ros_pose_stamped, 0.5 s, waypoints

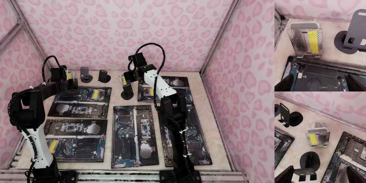R 545 -69 160, 58 29 -76, 42 -91 -3, 91. L 553 356 78, 71 10 -70, 12 -99 -2, 90. Camera -139 -80 882, 62 -2 -79, -1 -100 2
right_pose: {position: {x: 0.5450, y: -0.0690, z: 0.1600}, orientation: {x: -0.918, y: -0.197, z: -0.332, w: 0.086}}
right_gripper: {position: 0.0907}
left_pose: {position: {x: 0.5529, y: 0.3558, z: 0.0785}, orientation: {x: -0.921, y: -0.050, z: -0.385, w: 0.031}}
left_gripper: {position: 0.0901}

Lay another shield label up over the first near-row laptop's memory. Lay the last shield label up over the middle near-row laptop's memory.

right_pose: {position: {x: 0.5796, y: -0.0449, z: 0.1313}, orientation: {x: -0.898, y: -0.219, z: -0.369, w: 0.091}}
right_gripper: {position: 0.0908}
left_pose: {position: {x: 0.5788, y: 0.3820, z: 0.0841}, orientation: {x: -0.887, y: -0.050, z: -0.457, w: 0.035}}
left_gripper: {position: 0.0908}
